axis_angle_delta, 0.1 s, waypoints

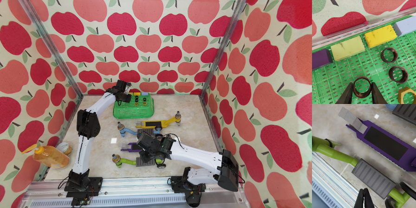R 120 -43 135, 19 42 -89, 60 -77 -23, 0. L 572 104 121, 57 -20 -80, -32 -95 0, 27. Camera -142 -90 879, 66 -3 -75, -2 -100 2

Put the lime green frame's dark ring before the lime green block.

right position: -0.1 0.0 0.0; rotation: -0.04 -0.08 -1.00 0.2
left position: -0.1 -0.1 -0.5; rotation: -0.04 0.20 -0.98 0.8; gripper: 1.7
